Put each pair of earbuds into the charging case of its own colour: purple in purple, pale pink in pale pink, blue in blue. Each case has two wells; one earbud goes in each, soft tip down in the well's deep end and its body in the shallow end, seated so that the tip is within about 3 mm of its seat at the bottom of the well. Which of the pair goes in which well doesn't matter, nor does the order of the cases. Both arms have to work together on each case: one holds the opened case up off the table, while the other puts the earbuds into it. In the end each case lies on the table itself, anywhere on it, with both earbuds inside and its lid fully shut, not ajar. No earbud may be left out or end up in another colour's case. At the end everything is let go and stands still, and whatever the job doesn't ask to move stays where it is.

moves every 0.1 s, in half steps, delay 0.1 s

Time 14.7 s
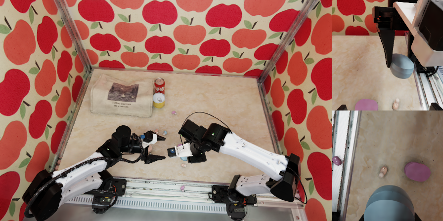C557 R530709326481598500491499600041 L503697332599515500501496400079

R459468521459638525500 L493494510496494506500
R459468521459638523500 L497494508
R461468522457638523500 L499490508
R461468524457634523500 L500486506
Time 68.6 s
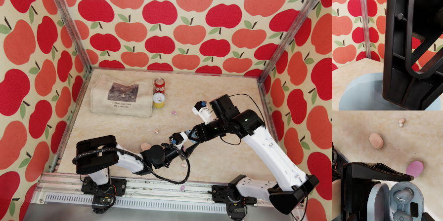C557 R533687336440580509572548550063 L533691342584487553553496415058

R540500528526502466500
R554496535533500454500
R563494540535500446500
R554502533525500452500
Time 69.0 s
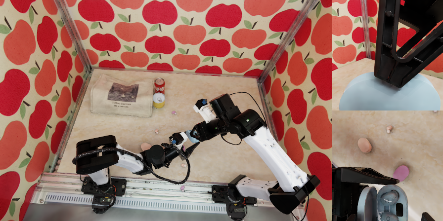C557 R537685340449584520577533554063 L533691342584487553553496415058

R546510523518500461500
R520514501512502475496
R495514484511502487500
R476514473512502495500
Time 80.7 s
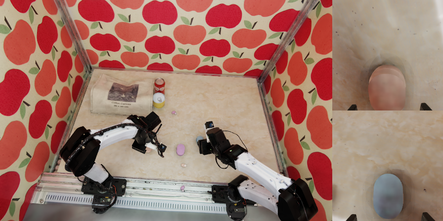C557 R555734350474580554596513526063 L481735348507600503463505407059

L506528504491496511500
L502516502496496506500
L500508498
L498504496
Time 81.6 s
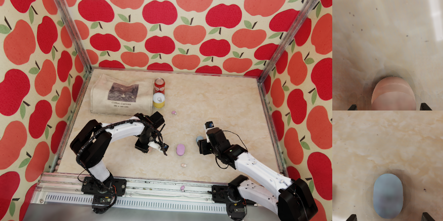C557 R555734350474580554596513526063 L482739349502600498464499407059

L496502498
L496502498
L496502498
L496502498
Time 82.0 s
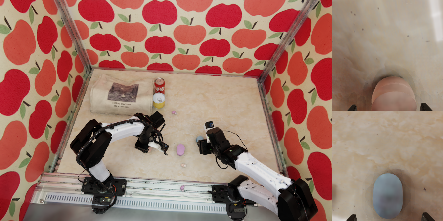C557 R555734350474580554596513526063 L482739349502600498465499406059

L498502498
L498502498
L498502496
L498502496
L498502496
hold
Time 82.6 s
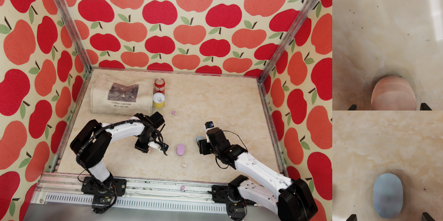C557 R555734350474580554596513526063 L482740349502600498465499406059

hold
hold
L500500500500500500474
L500500500500500498474
L500500500500500498486
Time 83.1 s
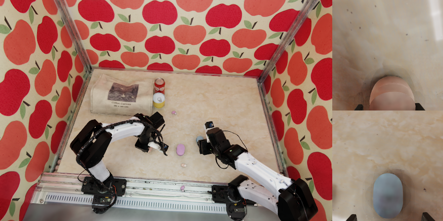C557 R555734350474580554596513526063 L482740349501600498465499406044

L502500500500500498494
L500500500500500500494
L500500500500500500494
R469488484499472512517 L493486490496490502504
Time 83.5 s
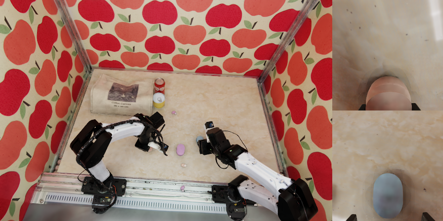C557 R555734350474580554596513526063 L482740349501600498465499406040

R438478466498444524517 L487472481490480507500
R413438455511418539509 L501444482492454501500
R403406452523404553500 L519414487497432492500
R401380450544396557500 L547396489503404482500
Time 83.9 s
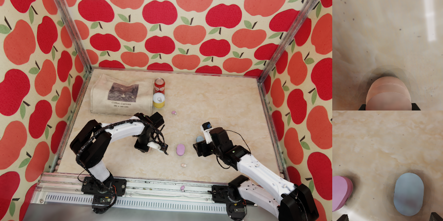C557 R547728346450573546583524550079 L480736347499600496480496402040

R401368448558392558500 L559394482501386478500
R402366444570392556500 L562402472492372476500
R408366444578394553500 L562408468484364475500
R420386445573406547500 L564406468480360473500
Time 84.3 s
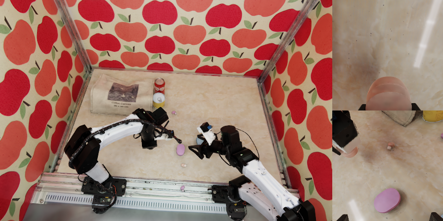C557 R535714343420550533550525583079 L488723346510599500525498403040

R433404448567416542500 L566404470476360471500
R451432459550436531500 L568400472472362472500
R464452466537452522500 L568400474466364472500
R478462473527468516500 L565402476466380472500
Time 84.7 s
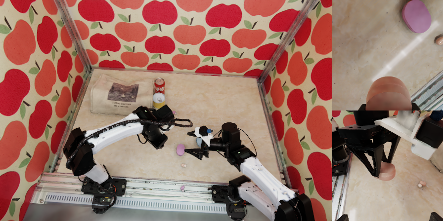C557 R524704339405529512515509598079 L496711342522597501577483438040

R487468481521478513500 L563406478468394472500
R491476485515486509500 L549426483475422478500
R493482488508488507500 L539442489481444483500
R493486488506490506500 L524462496487466489500
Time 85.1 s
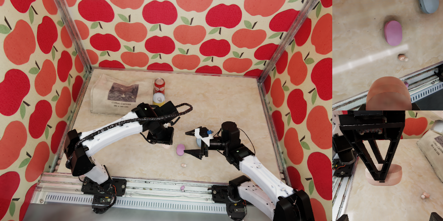C557 R523701338403525507508502600079 L503700337533594502593468482040

R495488488506490506500 L516474501494480492500
R495490490506492504500 L510484501496490496500
R498494494504496502500 L510486501498494496500
R498496496 L510486503
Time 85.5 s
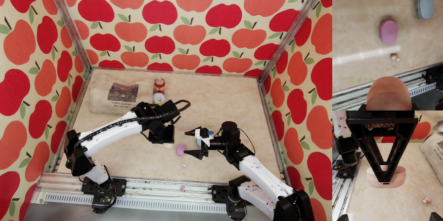C557 R522700337403523504504500600079 L504698336534594501594466494040

R500498500 L512486503
L510488503
L506494504
L504498502
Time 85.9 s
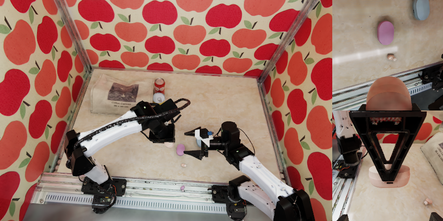C557 R522699336403523503503499600079 L505696337536593502593464495040

hold
hold
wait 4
R480504505498500502500
R458506509
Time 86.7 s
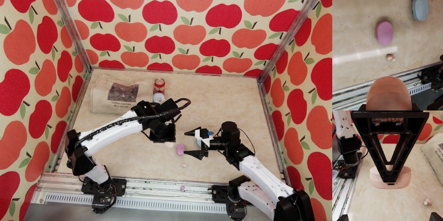C557 R521699336403522503503499600079 L506696337536593502593464495040

R431512512498500506500
R415516519496504506500
R427510525499508508500
R448498525503510508500
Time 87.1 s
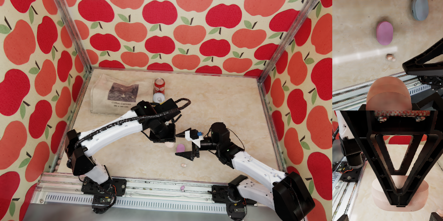C557 R510703335403523497498502600079 L506696337536593502593464495040

R474480526507512510500
R487480521504510508500
R493484514502508506500
R495488510500504504500
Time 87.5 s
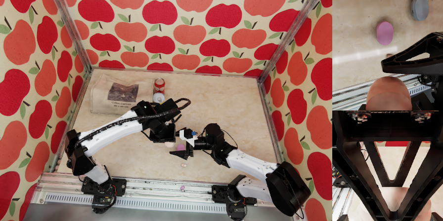C557 R506703337402521501501500600079 L506696337536593502593464495040

R495492508
R495492508
R496494506
R496494504
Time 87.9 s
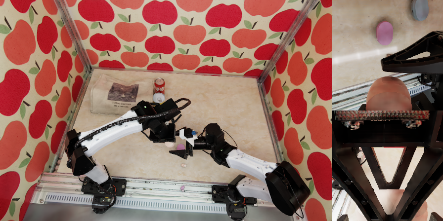C557 R506703338402520502502500600079 L506696337536593502593464495040

R498492504
R498494502
hold
hold
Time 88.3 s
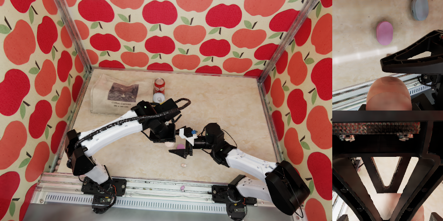C557 R506702339402519502503500600079 L506696337536593502593464495040

hold
hold
R500502500500500500465
R500502500500500500465
R500502500500500500481
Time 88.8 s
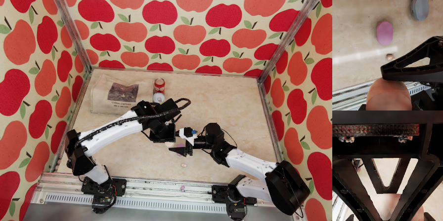C557 R506702339402519502502500600061 L506696337536593502593464495040

R500502500500500500487
R500502500500500500487
R500502500500500500487
L500500500500500500514
L500500500500500500514
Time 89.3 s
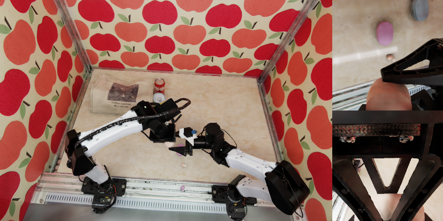C557 R506702339402519502502500600059 L505696337536593502593464495042

L500500498500500500510
hold
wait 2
L492478501
L484456501
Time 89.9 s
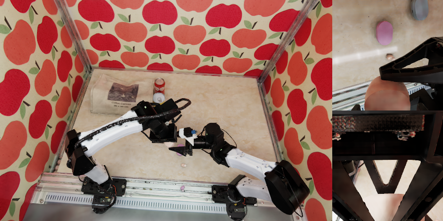C557 R506702339402519502502500600059 L506696337536593502593464495053

L500440500509522477524
L516444495515546457524
L492446493532560438513
L474434496547568421500
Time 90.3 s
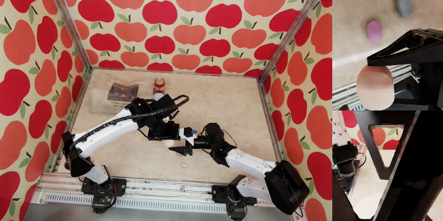C557 R506701339402519502502500600059 L506689336546589500588455484076

L458420505573564415500
L463408514592562410500
L483416513611558417500
L499426514621554422500
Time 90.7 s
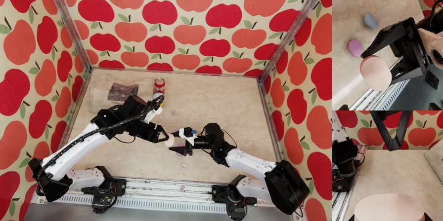C557 R506701339402519502502500600059 L497680337577564508558436449076

L520444497626552428500
L529456486628548432500
L529482478614542441500
L524498474601534448500
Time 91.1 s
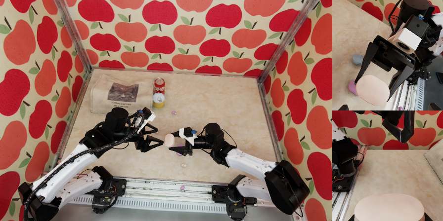C557 R506701339402519502502500600059 L498679336594532512525459412076

L521500479578526461500
L515498481558520470500
R498472494503496514490 L509478491543512477500
R495440488506494528490 L504474494531508482500
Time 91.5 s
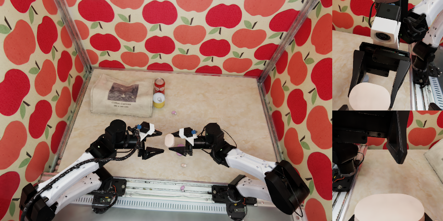C557 R506702339402519502502500600059 L500684333598516507510484402076

R495428478507488540490 L502476496521504487500
R496424468507482546490 L502482496515504489500
R496446464500478538490 L500488496513504491500
R496462464498478532490 L500492496512502493500
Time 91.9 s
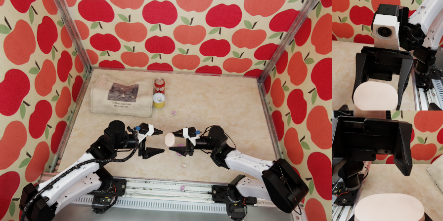C557 R505695336400504499499500600059 L501681333599511506507491401076

R496472472498482524490 L500496496510502495500
R497480480499486516490 L500494498506500496500
R499482488501490512490
R499484492503494508490
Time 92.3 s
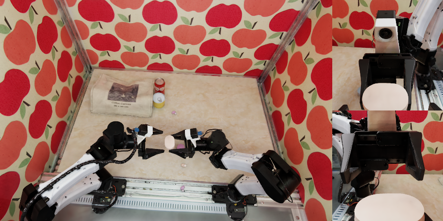C557 R504693332401494491491503600059 L501680332599508506506495400076

R500492496
R500496498
hold
hold
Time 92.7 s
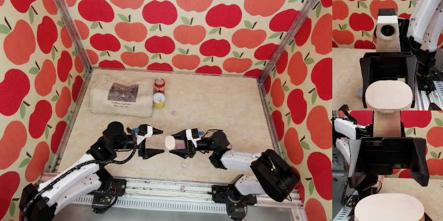C557 R503691331401491489488501599059 L501680332600507506506495400076

hold
hold
hold
hold
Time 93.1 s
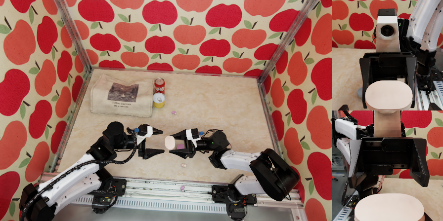C557 R503691331401491488488501599059 L501680332600507506506495400076

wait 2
L510502501
L522502503500502502500
L538504504
L547498509
L541494511506498498500
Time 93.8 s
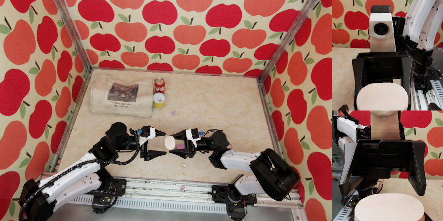C557 R503691331401491488488501599059 L504682330600510502503494400076

L531484514508496494500
R498496496 L519474509507496492500
R495496490 L514474505507500492500
R495498488502494500490 L512470501507502490500
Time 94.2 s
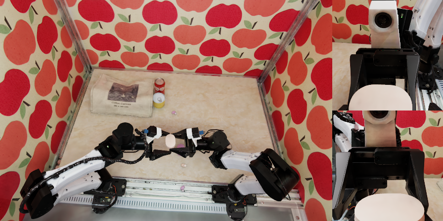C557 R504692333401491492492502600059 L508685332599512506507494400076

R495498486502492500490 L510472499507504492500
R495500486502492500490 L510472497507504492500
R495500484502492498490 L510472497507504492500
R495500484502492498490 L510474497507504492500
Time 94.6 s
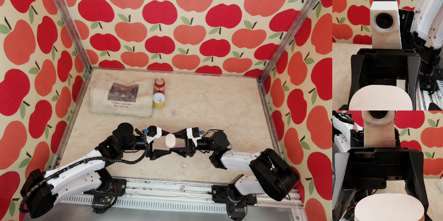C557 R504691334401491493493502600059 L508685333599512506507494400076

R495500484500492498490 L510474497507504492500
R495500484500492498490 L500472498507504492500
R495500484500490498490 L488470497505504492500
R495500484500490498490 L480468495506506494500
R495500486500492498490 L472468494506506494500
L478480495502504498500
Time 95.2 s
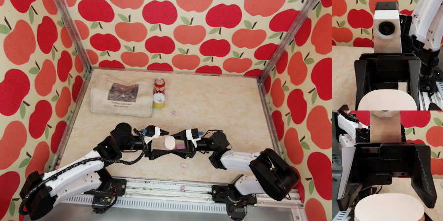C557 R503692331401492489488502599059 L506682332599509506507495400076

R500494506 L488488495
R500492506 L496492496
R500490506 L498492500
R500490506 L498490502
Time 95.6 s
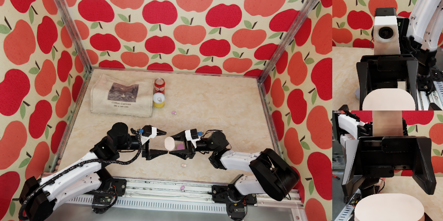C557 R503693331401493487487504599059 L504682331599509505506495400076

R502492506 L498488502
R502494504 L500486502
L500488500
L500492502
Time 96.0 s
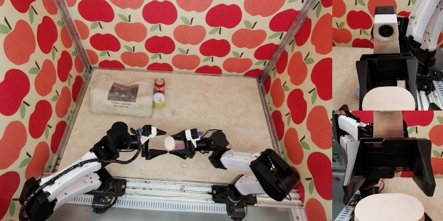C557 R503692331401492487487503599059 L504681331600509504505495400076

hold
hold
hold
hold
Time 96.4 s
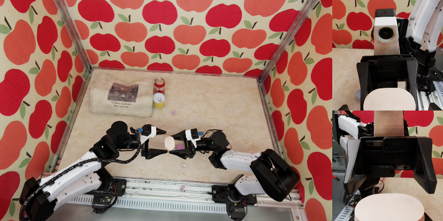C557 R503692331401492488487502599059 L504680332600509504505496400076

hold
L508494503502498496500
L516490507501494492500
L524494504501496492500
L526500502502496494500
L522510501498496496500
L518514501498498498500
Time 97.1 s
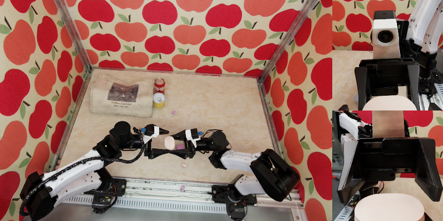C557 R503692331401492488488502599059 L507680332600507504504497400076

L510512501
L506512502
L502510500
L502510498
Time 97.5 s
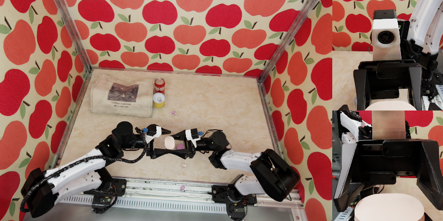C557 R503691331401492488488502599059 L509681332600507504504497400076

L502510498
L502512498
L500512500
L500508500
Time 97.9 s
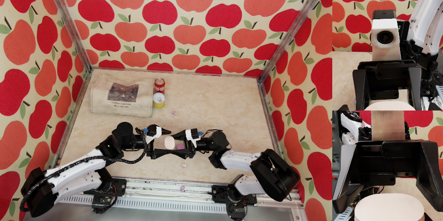C557 R503691331401492488488502599059 L509681332600507504504497400076

hold
hold
hold
hold
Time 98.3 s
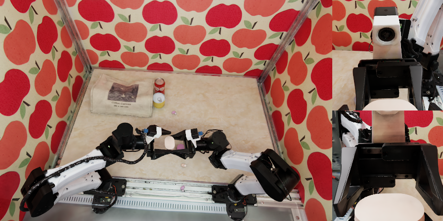C557 R503691331401492488488502599059 L509682332600507505505496400076

hold
L500502500500500500495
L500502500500500500495
L500502500500500500495
L500500500500500500495
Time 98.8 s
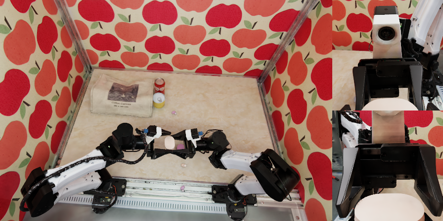C557 R503691331401492488488502599059 L509682332600507505505496400072

L500500500500500500495
L500500500500500500495
L500500500500500500495
L500500500500500500495
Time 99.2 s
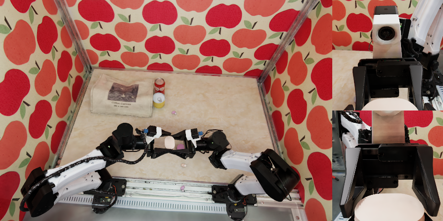C557 R503691331401492488488502599059 L509682332600507505505496400065

L500500500500500500495
L500500500500500500495
L500500500500500500495
L500500500500500500495
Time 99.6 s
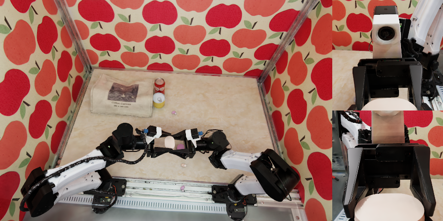C557 R503691331401492488488502599059 L509682332600507505505496400060

L500500500500500500495
L500500500500500500495
L500500500499500512509
L502500502498500524500
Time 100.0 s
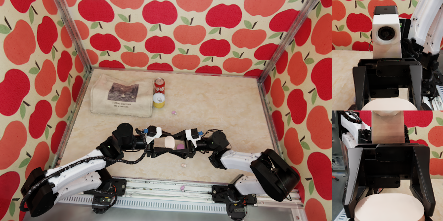C557 R503691331401492488488502599059 L509682332600507505505496400059

L504498502497500542500
L504498502495500554500
R498504496 L504500500496500564500
R496506496 L502504498496500570500
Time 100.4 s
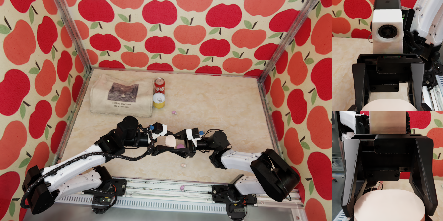C557 R504691332401491489489501599059 L511681333597525505506495400060

R496508494 L502508496497500574500
R496508494 L500508496497502576500
R496508494 L502510496499502572500
R496508494 L500510494498504568500
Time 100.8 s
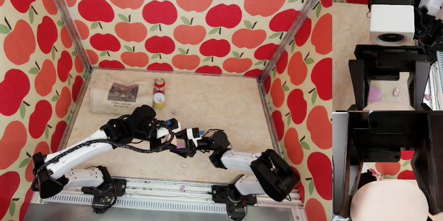C557 R504690332401491490490501599059 L513680333581558504509494401060

R496508492 L502510494498504558500
R496508492 L502510494497504552500
R496508492 L508508494498504538500
R496506492 L512506493500504528500
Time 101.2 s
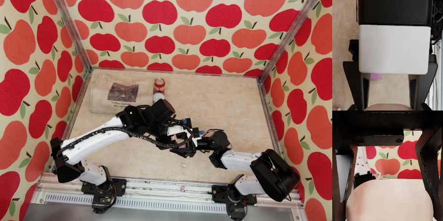C557 R504691332401491490490502599059 L515680334560580503511496401060

R496504492 L516504495499504516500
R498502494 L520502497498504506500
L522500499
L524498498
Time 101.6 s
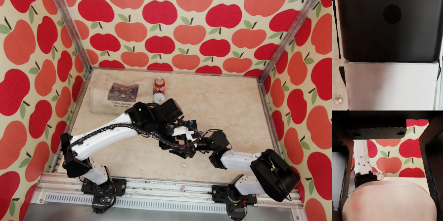C557 R503692332401492489489503599059 L516681333552585503511497401060

L522496499500504498514
L520496499500504498510
L514496499
R502500504 L506492500
